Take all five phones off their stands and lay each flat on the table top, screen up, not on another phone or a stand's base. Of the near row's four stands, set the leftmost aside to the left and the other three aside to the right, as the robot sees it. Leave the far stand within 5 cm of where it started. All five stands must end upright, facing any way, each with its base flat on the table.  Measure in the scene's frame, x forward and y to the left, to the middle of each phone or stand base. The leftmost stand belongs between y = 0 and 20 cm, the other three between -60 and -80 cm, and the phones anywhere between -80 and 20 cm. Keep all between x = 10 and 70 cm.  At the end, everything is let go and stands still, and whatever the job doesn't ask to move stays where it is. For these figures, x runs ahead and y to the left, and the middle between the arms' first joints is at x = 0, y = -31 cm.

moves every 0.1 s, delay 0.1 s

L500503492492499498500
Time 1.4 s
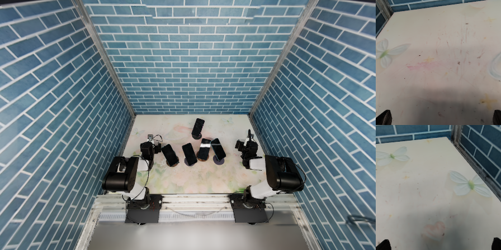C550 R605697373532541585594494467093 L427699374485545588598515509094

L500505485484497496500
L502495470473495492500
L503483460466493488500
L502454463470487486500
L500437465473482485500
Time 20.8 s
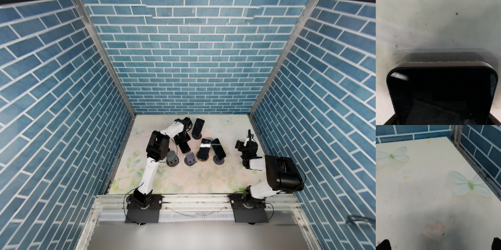C550 R605697373532542585594494467093 L485714381499600503591500542072

hold
hold
hold
hold
L500500500500500501521
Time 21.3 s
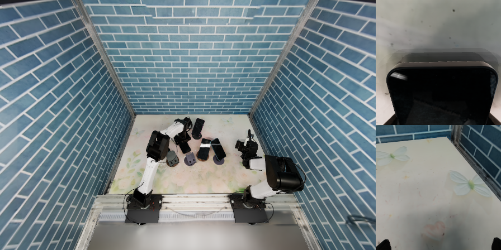C550 R605697373532542585594494467093 L485714381499600503591499542072

L500501500500500501521
L500500500500500501516
hold
hold
hold
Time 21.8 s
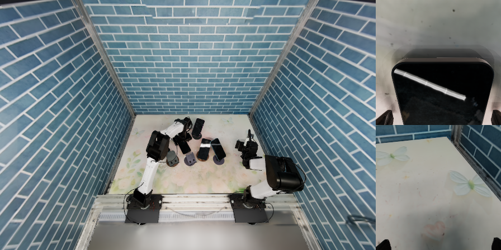C550 R605697373532542585594494467093 L485714381500600503591499542091

L498487497499500501500
L496473493498499501500
L492457491503497505500
L487445489508496509500
L483427483517494511500
L483412477526495512500
L484409468530495511500
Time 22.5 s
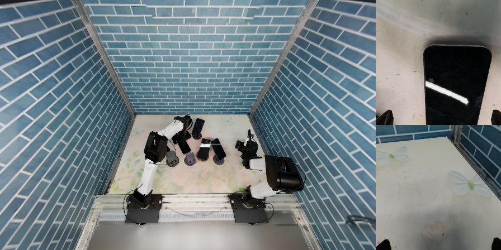C550 R605697373532542585594494467093 L481698377490599512589504545091

L485413468533495510500
L485437464533493508500
L485457461534492507500
L483491450530493508500
L483512443527495508500
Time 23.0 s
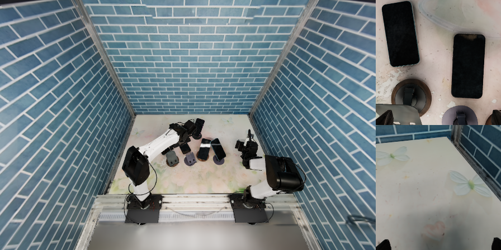C550 R605697373532542585594494467093 L477677355479587543589499546091

L483525448522498508500
L485527456519500507500
L490517474516500503500
L494510484513500502500
L497499497510499499500
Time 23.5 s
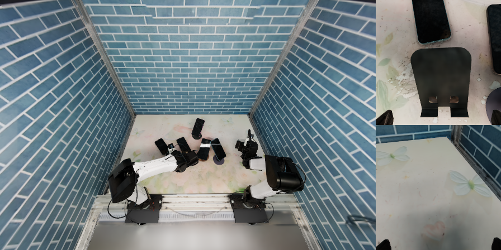C550 R605697373532542585594494467093 L471691334470577556591505542091

L498494502508498498500
L497492504507498498500
L496493503506499499500
L496493502505500500500
L496493502505500500500
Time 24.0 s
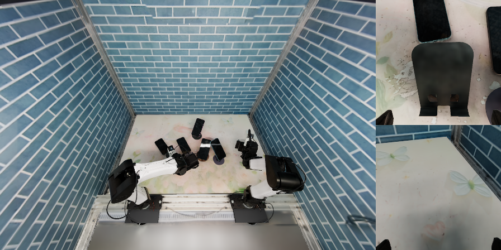C550 R605697373532542585594494467093 L471691335470576558590502543091

L497494501504500500500
L498497501
hold
hold
hold
